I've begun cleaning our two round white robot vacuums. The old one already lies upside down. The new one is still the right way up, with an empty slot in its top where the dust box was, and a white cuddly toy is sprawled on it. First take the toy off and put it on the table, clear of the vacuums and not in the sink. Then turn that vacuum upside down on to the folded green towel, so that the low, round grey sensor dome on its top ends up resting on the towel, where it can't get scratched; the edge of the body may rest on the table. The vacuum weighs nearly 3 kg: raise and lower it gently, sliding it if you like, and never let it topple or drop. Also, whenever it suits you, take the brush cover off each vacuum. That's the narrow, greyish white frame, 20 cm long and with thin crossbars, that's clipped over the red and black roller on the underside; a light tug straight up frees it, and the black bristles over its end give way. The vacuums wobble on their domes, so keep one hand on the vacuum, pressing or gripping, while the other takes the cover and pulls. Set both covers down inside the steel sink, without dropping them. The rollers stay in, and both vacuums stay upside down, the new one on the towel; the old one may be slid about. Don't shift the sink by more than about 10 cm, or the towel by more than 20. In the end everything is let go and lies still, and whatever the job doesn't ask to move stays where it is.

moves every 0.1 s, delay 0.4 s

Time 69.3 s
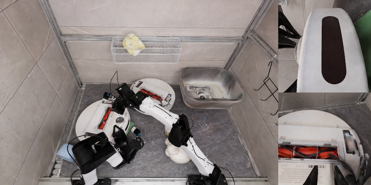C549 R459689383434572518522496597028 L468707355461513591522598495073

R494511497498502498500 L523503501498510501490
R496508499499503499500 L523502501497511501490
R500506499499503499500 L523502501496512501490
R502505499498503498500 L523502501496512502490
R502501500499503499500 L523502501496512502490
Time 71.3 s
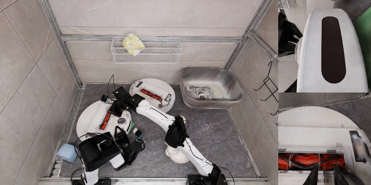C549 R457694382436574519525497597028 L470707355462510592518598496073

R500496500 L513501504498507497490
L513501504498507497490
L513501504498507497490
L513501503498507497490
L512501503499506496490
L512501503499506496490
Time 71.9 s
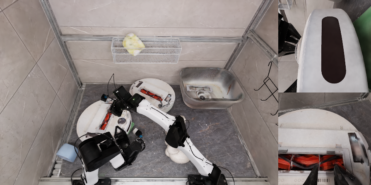C549 R457692382435574519525497597028 L470707354462510592518598496073

L512501503499506496490
L512501504499506496490
L512501504499506496490
L512501503499506496490
R494502496497500503500 L509500502499505497490
R488505491494501506500 L506500501499503498490
R489513491494501505500 L503499500500502499490
R493522491494501502500 L500499499500500500490
R496522494496501500500
R498519496497501500500
R499515498
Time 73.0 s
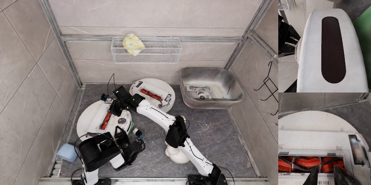C549 R455693381433572518526499597028 L471707354463511592517598496073

R500514498
R499509498
R500507498
R500507498498500500472
R500508497498500500472
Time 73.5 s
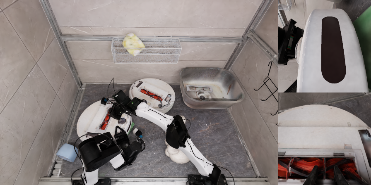C549 R455700380433573517526502596028 L471707354463511592517598496073

R500508497498500500490
R501508500
R501508500
R501508500
R501503500
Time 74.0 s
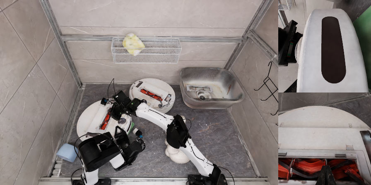C549 R454700379432572516526502597003 L471707354463511592518598496073

R500497500
R499493500
R498488501
R496484501
R495484501
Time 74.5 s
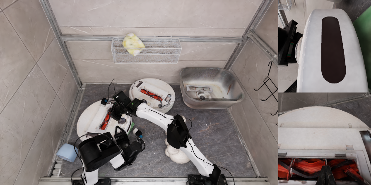C549 R454700379432571517526502597003 L471707354463511592518598496073

R498494499498500500498
R500503497497500499498
R501505496496500499498
R499495496498499502498
R498493497498499502498
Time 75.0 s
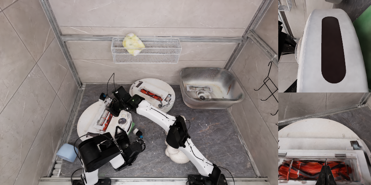C549 R453687381429567520527500596003 L471707354463511592518598495073

R497488497499499503498
R497482498500499505498
R497480498500499505498
R497481498500499505498
R497479498501499505498
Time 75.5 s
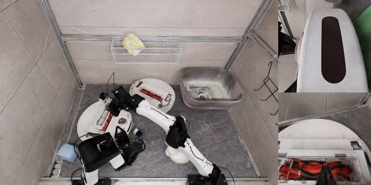C549 R453688380429568519527502596003 L471707354463511592518598495073

R497476499501499506498
R497473499502499506498
R496470499502499507498
R497469500502499507498
R497470500503499507498
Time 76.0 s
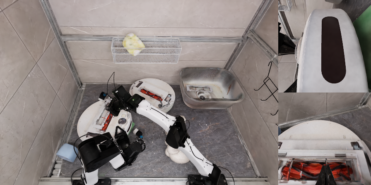C549 R452688380428567518527503596003 L471707354464511592518598495073

R497472500503499506498
R498475499502499506498
R498479499502499505498
R498480499502499504498
R499483499501499504498
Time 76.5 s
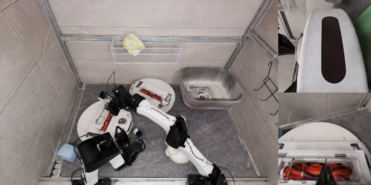C549 R452685380427565518527503596003 L471707354464511592518598495073

R499489500
R500494500
R499498500
hold
hold
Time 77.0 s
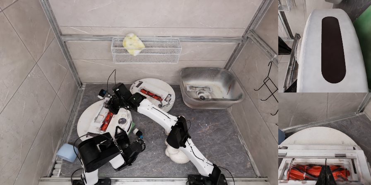C549 R451680380424562519526503597003 L471707354464511592518598495073

hold
hold
R500502500
R500503500
R500502500
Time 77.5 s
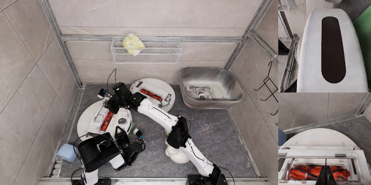C549 R451679380423562518526503597003 L471707354464511592518598495073

R509502504500503499498
R519501508500506499498
R531500512499510498498
R539493519501514500498
R542489525502516501498
R544491526502517501498
R542494525502517500498
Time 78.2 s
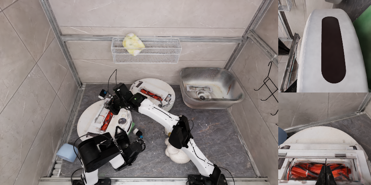C549 R455681378425564518528505596003 L471707354464511592518598495073

R542499523501517499498
R543501522500517498498
R544502522500518498498
R546502521500518498498
R546502521500518498498
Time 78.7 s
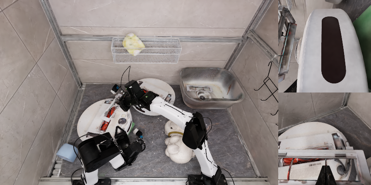C549 R472676386429563533545504589003 L471707354464511592518598495073

R547502521499518498498
R546502521499518498498
R547504520499518497498 L500500500500500500521
R548505519499518497498 L500500500500500500521
R548505518499518497498 L499500500500500500519
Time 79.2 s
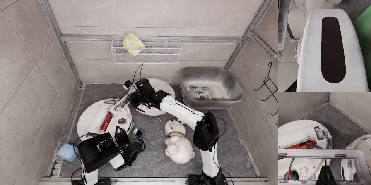C549 R489674392437564545562505579003 L471707354464511592518598495073

R548505518499518497498 L497499500
R548505518499518497498 L497499500502498498500
R549506518498518497498 L497499499502498498500
R550507517498518496498 L502498495502499498500
R550508516497518496498 L506497490502500498500
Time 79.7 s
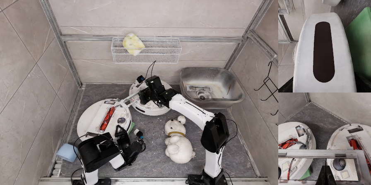C549 R506672399448564556576506564003 L472708354466512593515599493092

R551510514496518495498 L510496486502502499500
R551511513496517495498 L510496484502502500500
R552512512495517495498 L508497483502502501500
R552512511495517495498 L508498483501502501500
R552512511495516495498 L508497484502502501500
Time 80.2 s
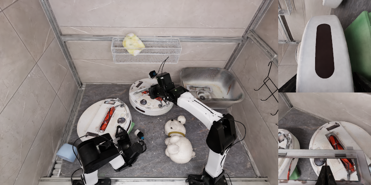C549 R523669406460563566588506547003 L475707352469512594518598494092

R551511510495515495498 L508496484502503502500
R552510509496514495498 L507497483502504503500
R551508509496514496498 L507496483502504502500
R551507508496512496498 L507495484503504502500
R550507507496511496498 L506495485503504502500
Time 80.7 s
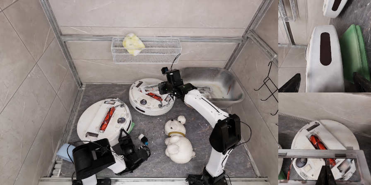C549 R541669412474565571595506530003 L481705346476511596520598494092

R550507507496510496498 L502496490503502502500
R548505506497509496498 L498497495
R547504506497507497498 L494498498502498502500
R546503506497506497498 L493499498501498503500
R546503505497504497498 L493499498501498503500
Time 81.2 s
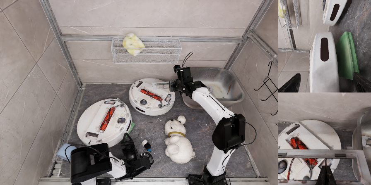C549 R560670417485567572599506515003 L487704340485510598519598493092

R545503505497503497498 L493499498501498503500
R543505505496502497498 L494500498501498502500
R542507505496501497498 L496500499
R542509506496501497498 L498500499
R542515506494501497498
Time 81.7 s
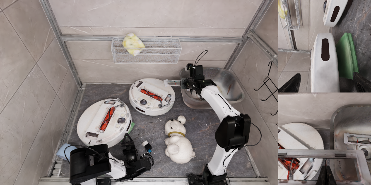C549 R580670420494568573600506503003 L486704340485509598519598494092

R542519507493501497498
R542522508493501497498
R542526507492500497498 L502499501
R541526507492500498498 L502499501
R541528508491500498498 L502499501
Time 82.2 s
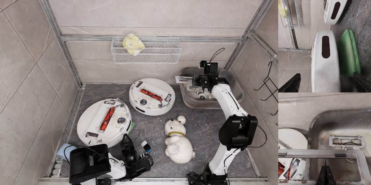C549 R598665422499566575600505497003 L484704340483508598517598495093

R540530508491500498498 L502499501
R536539508490499499498 L502499501
R533546507489499499498
R528554507488498499498
R523558506488497500498
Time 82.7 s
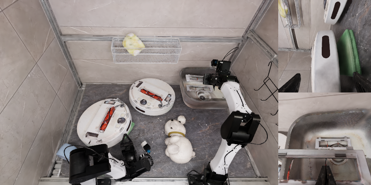C549 R616667426503568574600504492003 L485704340483508598517598495093

R516561506489496500498
R512562506489496500498
R509562506490496499498
R507565506490496499498
R507565505490496499498
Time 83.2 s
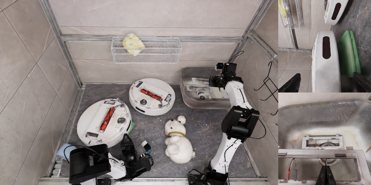C549 R628680428503574568599504491003 L485703340483508598518598495093

R507563503490496500498
R506557500491497500498
R505551498492497500498
R503544497493497500498
R502541496493497500498
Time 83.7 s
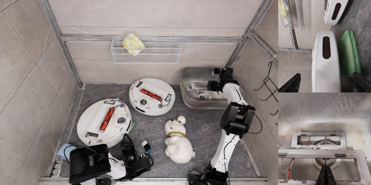C549 R631695432501578563600504494003 L485703340483508598518598495093

R501543495493498500498
R501544494493498500498
R501544493492498500498
R501542493493499500498
R501542493493499500498
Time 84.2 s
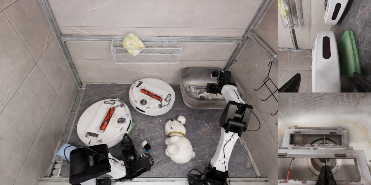C549 R632701433500578562600504495003 L485703340483508598518598495093

R501542492493499500498
R501538493493499500498
R501536493493499500498
R501534492493499500498
R501534491492499500498
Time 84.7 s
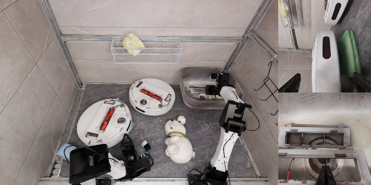C549 R632706433500579562600503495003 L485703340483508598518598495093

R501534491492499501498
R500534491492499501498
R500530491493499501498
R500520493495499500498
R500506497
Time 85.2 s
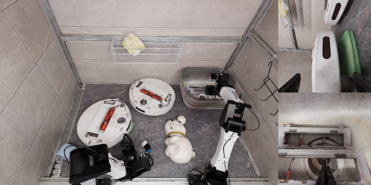C549 R632707433500579562600503495003 L485703340483508598518598495093

R500503498
R500503498
R500503498
R500503498
R500503498
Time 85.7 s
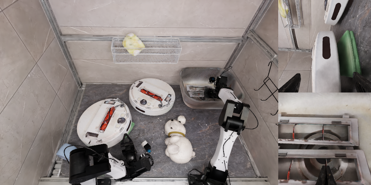C549 R632714432499582558600504496003 L485704340484508598518598495093

R500503498
R500503498
R500502498
R500503498
R500502498
R500502498499500500526
R500502498499500500526
R500501499499500501518
R501496502
R501492504
R501491505503501500500
R501483505503501500500
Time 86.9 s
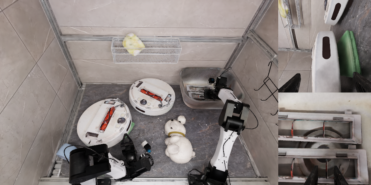C549 R631716430499583555600504497027 L485704340484508598518598495093

R501474504503501500500
R501465503503501499500
R501459502503501500500
R499452498505501500500
R498445495508501500500
R498438491511501500500
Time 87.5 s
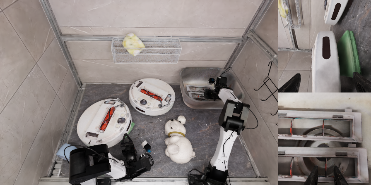C549 R632715430499584555600504497027 L485704340484508598518598495093

R498434489513501500500
R497441490513500501500
R496450493513500502500
R496465497510500502500
R496476499507500502500
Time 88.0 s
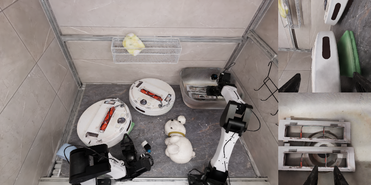C549 R632701428500581559600503496027 L485704340484508598518598495093

R496481502506500502500
R497482501505500502500
R497483501505500501500
R497483501505500501500
R498483501505500501500
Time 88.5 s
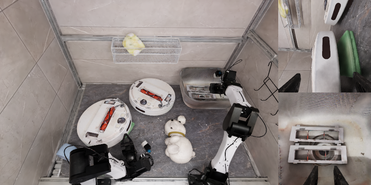C549 R632693426500577564600503497027 L485704340484508598518598495093

R498485501504500501500
R499491501503500500500
R500498501
R500503500
R500504500
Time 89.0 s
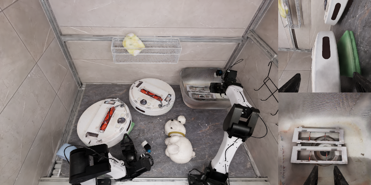C549 R631689427499574567600505497027 L485704340484508598518598495093

R500504500
R500503500
R500503500
R500503500
R500503500
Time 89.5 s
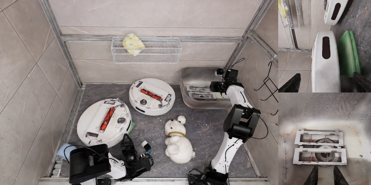C549 R631687427499573568600505497027 L485704340484508598518598495093

R500503500
R500503500
R500502500
R500502500
R500502500
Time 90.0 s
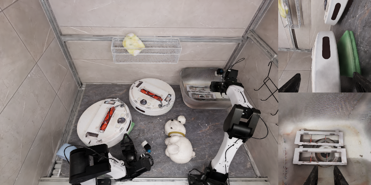C549 R631688427499573568600505497027 L485704340484508598518598495093

R500502500
R500502500
hold
hold
hold
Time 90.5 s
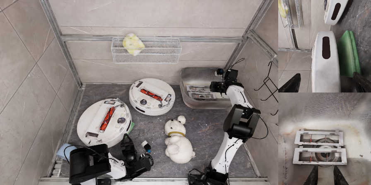C549 R631688427499573568600505497027 L485704340484508598518598495093

done
